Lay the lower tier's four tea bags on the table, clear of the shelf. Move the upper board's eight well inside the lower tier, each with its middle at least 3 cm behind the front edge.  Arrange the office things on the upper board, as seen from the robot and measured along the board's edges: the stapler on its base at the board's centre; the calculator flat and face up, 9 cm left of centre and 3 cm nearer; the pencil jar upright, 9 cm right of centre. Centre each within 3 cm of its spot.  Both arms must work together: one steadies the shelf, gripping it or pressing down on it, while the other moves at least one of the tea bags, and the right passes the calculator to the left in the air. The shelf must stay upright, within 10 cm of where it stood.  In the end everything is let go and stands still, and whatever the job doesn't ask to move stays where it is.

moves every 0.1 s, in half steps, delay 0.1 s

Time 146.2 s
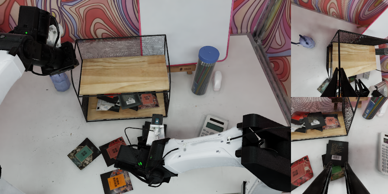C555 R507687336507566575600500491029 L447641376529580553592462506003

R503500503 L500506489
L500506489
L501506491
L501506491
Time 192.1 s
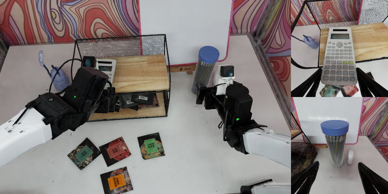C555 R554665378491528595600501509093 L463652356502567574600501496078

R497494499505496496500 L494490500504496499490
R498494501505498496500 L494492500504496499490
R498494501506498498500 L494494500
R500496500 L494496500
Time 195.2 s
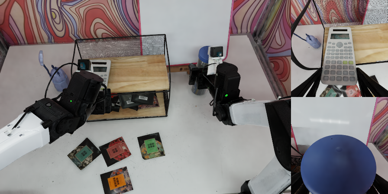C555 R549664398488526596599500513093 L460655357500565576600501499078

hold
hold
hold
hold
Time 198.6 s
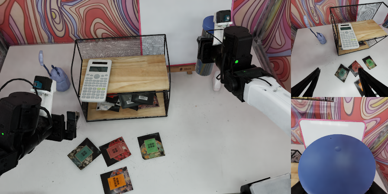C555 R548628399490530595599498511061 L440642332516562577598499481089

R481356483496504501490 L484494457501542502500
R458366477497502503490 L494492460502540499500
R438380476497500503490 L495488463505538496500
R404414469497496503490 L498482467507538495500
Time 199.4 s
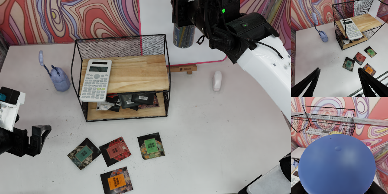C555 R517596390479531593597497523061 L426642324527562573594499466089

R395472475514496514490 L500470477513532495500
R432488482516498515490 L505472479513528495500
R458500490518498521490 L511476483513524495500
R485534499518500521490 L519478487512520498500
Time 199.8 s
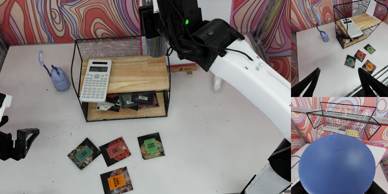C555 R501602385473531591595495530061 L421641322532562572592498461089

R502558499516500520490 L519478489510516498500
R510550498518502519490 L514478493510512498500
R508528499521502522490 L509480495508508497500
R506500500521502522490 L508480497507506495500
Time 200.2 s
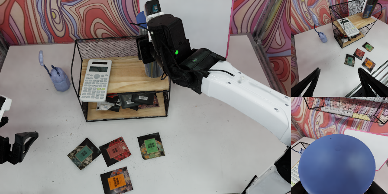C555 R501623385474534590595493530061 L421641321534561571590501457089

R506502498514502516490 L506480500507504495500
R504502501509502512490 L509480501507502495500
R504500501505502509490 L511480500507502495500
R506500498502502506490 L513480500507502495500
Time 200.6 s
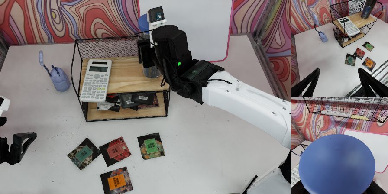C555 R501623385473528592596497529061 L420641321534562571590501456089

R506500498 L513480500507502495500
R506500498 L513480500507502495500
R506500498 L513480500507502495500
R506500498 L513482500507502495500
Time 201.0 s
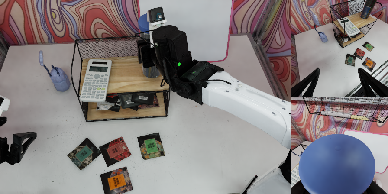C555 R501623385473527592596497529061 L421640321534561572590501456089

R506500498 L511486500505502496500
L506492500
L504496499
hold
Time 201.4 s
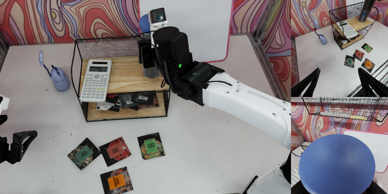C555 R502623385473526593596499528061 L422638321536559573589501455089

hold
hold
hold
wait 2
R499500498500498500524
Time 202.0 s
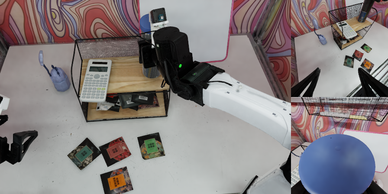C555 R502623385473526593596499528061 L422638321536558573589500455089

R499500498500498500524
R499500498500498500522
hold
R496504501
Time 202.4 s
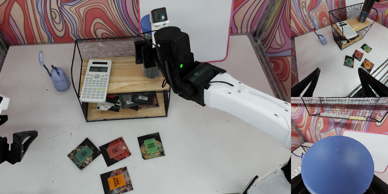C555 R502622384473526593596499528084 L422638321536558573589500455089

R496506501
R502508499499502498500
R508510497497506497500
R519512470497506497500
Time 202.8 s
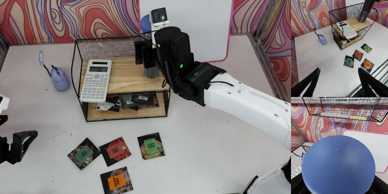C555 R502623384473527592596499529084 L422638321536558573589500455089

R527510441497508499500
R542510410496508499500
R539502390496506501500
R548520397487500498500
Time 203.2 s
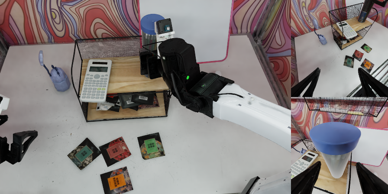C555 R506625375474528592596498528084 L422638321536558573589500455089

R554548410475498496500
R576584428462498488500
R587612434449498483500
R597624450447496479500
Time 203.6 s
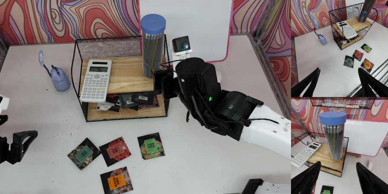C555 R517631359472539588595501530084 L422638321536558573589500455089

R601626463449496476500
R591618503460498483500
R578606538471502491500
R572600574482506496500
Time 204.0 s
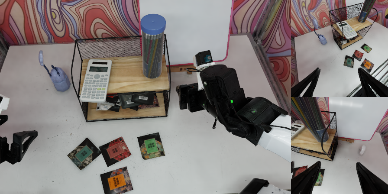C555 R537648359481558579597500523084 L422638321536558573589500455089

R565592597489508498500
R566582616496510499500
R565570625501512502500
R569570626503514501500
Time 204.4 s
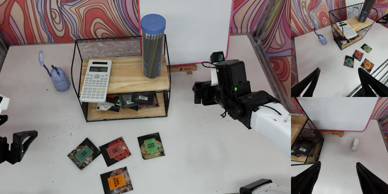C555 R552665375492567574599500511084 L422638321536558573589500455089

R573574624500516500500
R567560612502516499500
R557540605504516501500
R532518571506510500500
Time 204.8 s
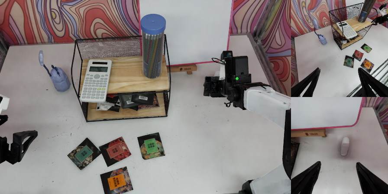C555 R564679388500572570600500500084 L422638321536558573589500455089

R516512545502506499500
R504504522
R500500517
R499500515
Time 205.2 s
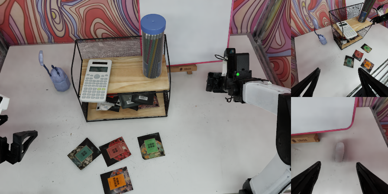C555 R567682393503571570600500496084 L422638321536558573590500455089

R499502515
R498502513
R498502513
R498502511
R498500507
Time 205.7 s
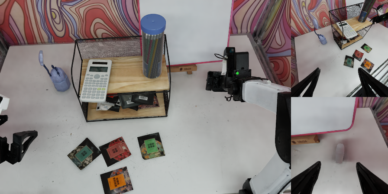C555 R567682395503571570600500496084 L422638321536558573590500455089

hold
hold
hold
hold
R506512521504506501476
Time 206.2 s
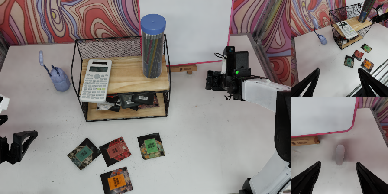C555 R567682395503571570600500496084 L422638321536558573590500455089

R513522542509514501476
R513536548508514499486
R512540545506512500500
R507532538506506500500
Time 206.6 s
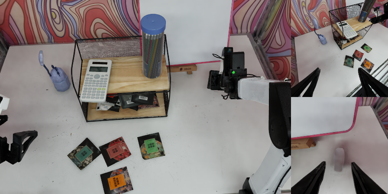C555 R568688400505571570600499493061 L422638321536558573590500455089

R503526533506502500500
R506526521504502501500
R507530512500502500500
R507522506
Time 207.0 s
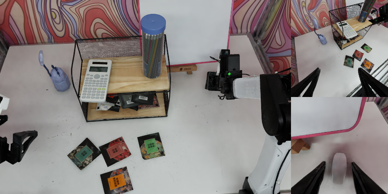C555 R568694404506571570600499492061 L422638321536558573590500455089

R506510504
R505500502
R505496502
R505496502
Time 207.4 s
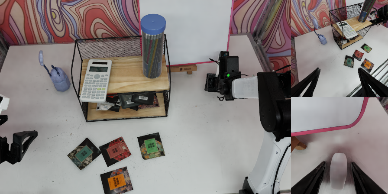C555 R568696404506571570600499492061 L422638321536558573590500455089

R504498501
R504498501
hold
hold
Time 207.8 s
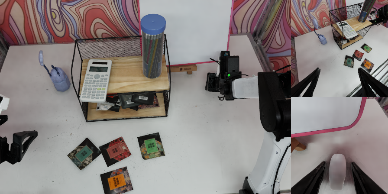C555 R569696404507571570600499492061 L422638321536558573590500455089

hold
hold
R499500498500500500460
R499500498500500500460
R499500498500500500460
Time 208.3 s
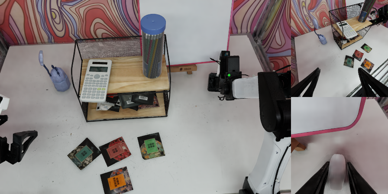C555 R569696404507571570600499491026 L422638321536558573590500455089

R499502498500500500474
R499502498500500500474
R499500498500500500474
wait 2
R500504494496502499490
R502506487494502500490
R501480474491504499490
R502456459491506499490
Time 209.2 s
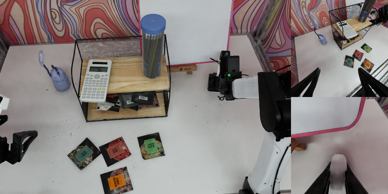C555 R569696404507571570600499491026 L422638321536558573590500455088

R490424433490508497490
R479396420495508498490
R454400404495504498490
R439420390495504498490
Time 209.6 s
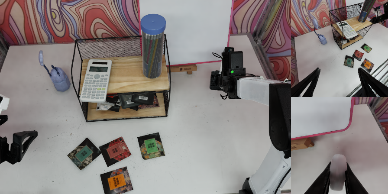C555 R566680396509570571599499489026 L422638321536558573590500455088

R431444376490504497490
R428452369490506495490
R431446370492506495490
R434440371494508496490
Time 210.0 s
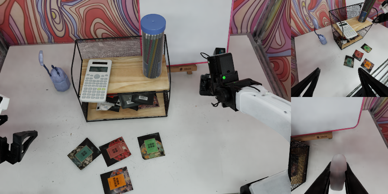C555 R550668378505570571600500493026 L422638321536558573590500455088

R439446373493510494490
R440450377493512492490
R428440396497512491490
R419432413501510491490
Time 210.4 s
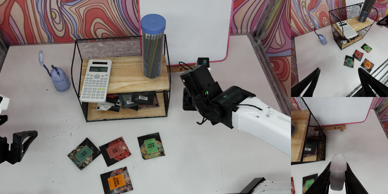C555 R533659359502571570600499498026 L422638321536558573590500455088

R405436443502510493490
R397450468501510491490
R394464490498508490490
R394470501498504490490
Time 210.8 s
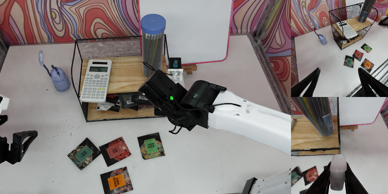C555 R510650353500571570600500500026 L422638321536558573590500455088

R401474515498498488490
R406478524497494486490
R417484552498492490490
R419488574500492494490
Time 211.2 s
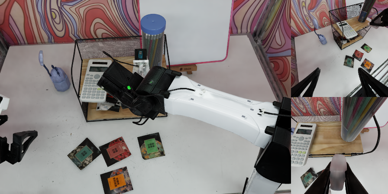C555 R491646358498571570600501502026 L422638321536558573590500455088

R443502595500492494490
R466512610499494492490
R483518611499496492490
R482514607502496493490
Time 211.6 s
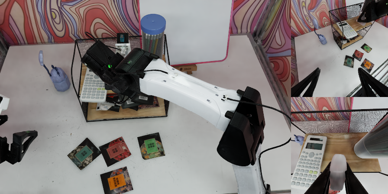C555 R483647375498571571600501502026 L422638321536558573590500455088

R481520575502496495490
R487532547502498495490
R499538515500498494490
R504540501497498492490
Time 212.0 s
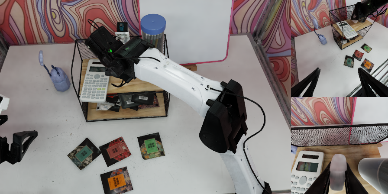C555 R481650386498570572600502501026 L422638321536558573590500455088

R506534493497498491490
R504514494498498494490
R502502495
R505502496
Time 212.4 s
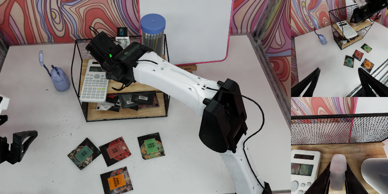C555 R481654386500570571600500501026 L422638321536558573590500455088

R504502494
R504502494
R504500494
R505502496
R505502496
R505502496
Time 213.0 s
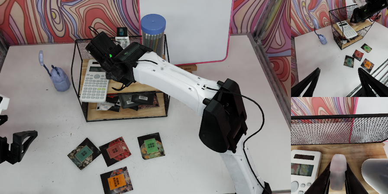C555 R481654386500570571600499501026 L422638321536558573590500455088

R505500496
R505500496
R505502496
R505500496
R505500496
R503502497
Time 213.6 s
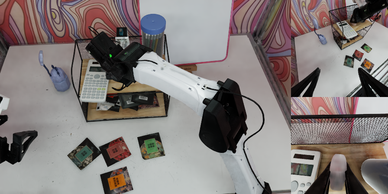C555 R482654386500570571600499501026 L422638321536558573590500455088

hold
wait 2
R501500497500500500515
R501500497500500500515
R500500500500500500513
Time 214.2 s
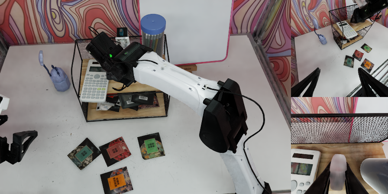C555 R483656385502572570600496502039 L422638321536558573590500455088

R495490504
R491488505504500505500
R491488505504500505500
R496486501504502505500
R503484497503506503500
R506468475504506501500
R509452450504508501500
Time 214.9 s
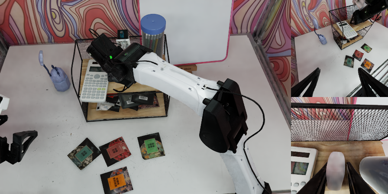C555 R483656384503572569600495501039 L422638321536558573590500455088

R512432421504504501500
R514418403505504502500
R519410384505500502500
R523414372504498499500
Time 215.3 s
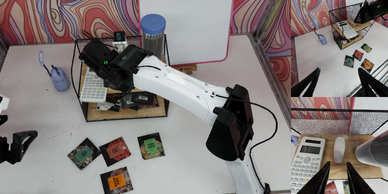C555 R482644369499571570600498504039 L422638321536558573590500455088

R523428370503494497500
R520438375502494495500
R513462414501496496500
R506480447499496496500
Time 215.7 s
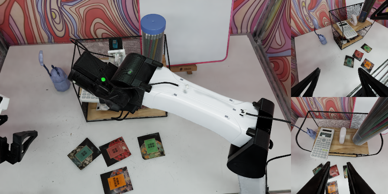C555 R481632347492571570599499513039 L422638321536558573590500455088

R506494481
R510498498
R508496504
R507496506
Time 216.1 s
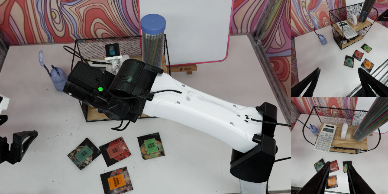C555 R481632344492571570599497514039 L422638321536558573590500455088

R507496506
R507494506
R504494505
R503494503
R503496503
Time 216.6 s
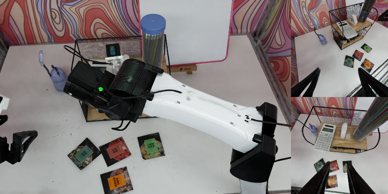C555 R482632344492571570599498513039 L422638321536558573590500455088

hold
hold
hold
hold
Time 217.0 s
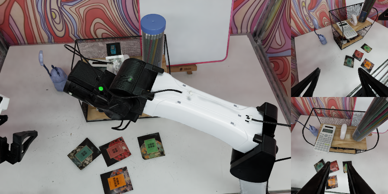C555 R482631345492571570599498513039 L422638321536558573590500455088

hold
hold
hold
hold
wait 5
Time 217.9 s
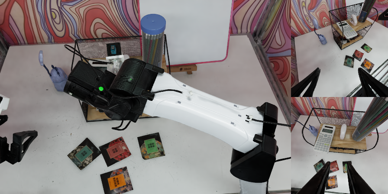C555 R482631345493571570599498513039 L422638321536558573590500455088

done
